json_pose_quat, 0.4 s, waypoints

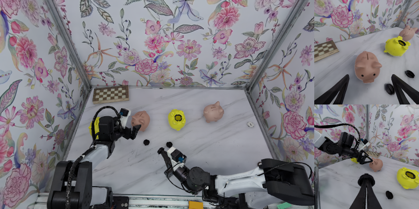R 166 53 199, 74 67 -1, 67 -74 1, 1. L 361 211 130, 77 -50 -40, -53 -85 5, 93. Camera -136 62 884, 64 2 -77, 1 -100 -1
{"right": {"position": [0.166, 0.053, 0.199], "rotation": [0.250, -0.662, -0.259, -0.658], "gripper": 0.001}, "left": {"position": [0.361, 0.211, 0.130], "rotation": [0.169, 0.809, -0.218, 0.519], "gripper": 0.093}}

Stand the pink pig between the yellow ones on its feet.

{"right": {"position": [0.167, 0.053, 0.199], "gripper": 0.000}, "left": {"position": [0.368, 0.213, 0.138], "rotation": [0.162, 0.794, -0.225, 0.541], "gripper": 0.094}}
